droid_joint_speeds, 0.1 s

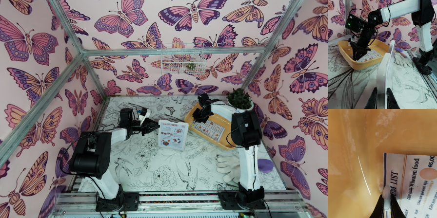R joints 14 133 102 -44 -10 51, 482 -158 18, 20 24 -95, -57 -76 -31, 8. L joints -5 103 49 22 81 15, 343 106 176, 5 -100 -6, -96 -7 28, 15. Camera -49 69 799, 63 0 -77, -1 -100 -1

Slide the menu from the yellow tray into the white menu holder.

[-0.16, -0.51, -0.49, 0.37, -0.32, -0.08, 1.00, -0.06, -0.36, -0.56, 1.43, -0.29, -1.41, 1.00]
